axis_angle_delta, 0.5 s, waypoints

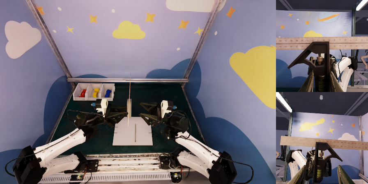R 143 -72 434, 7 85 53, 100 -9 2, 53. L 144 10 426, -1 -90 44, -100 2 3, 28. Camera -156 -26 891, 67 -5 -74, -4 -100 3

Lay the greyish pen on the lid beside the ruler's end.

right position: 0.8 -0.5 -8.1; rotation: -0.53 0.65 -0.55 21.5; gripper: 3.4
left position: 6.1 -0.7 -2.3; rotation: 1.00 -0.10 -0.02 14.3; gripper: 0.0
